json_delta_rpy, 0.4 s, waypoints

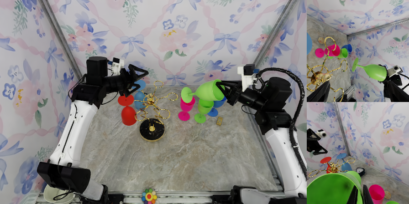R 359 -197 431, 69 72 -9, 70 -69 -18, 10. L 384 120 429, 51 -81 -31, -11 -41 91, 92. Camera -110 62 902, 62 1 -78, 1 -100 -1

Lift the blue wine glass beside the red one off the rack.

{"right": {"position": {"x": 15.8, "y": -42.3, "z": -119.5}, "rotation": {"roll": -18.6, "pitch": 22.3, "yaw": -11.2}, "grip": 0.00}, "left": {"position": {"x": 18.7, "y": 22.6, "z": -35.9}, "rotation": {"roll": 29.9, "pitch": -8.1, "yaw": -1.8}, "grip": 1.00}}
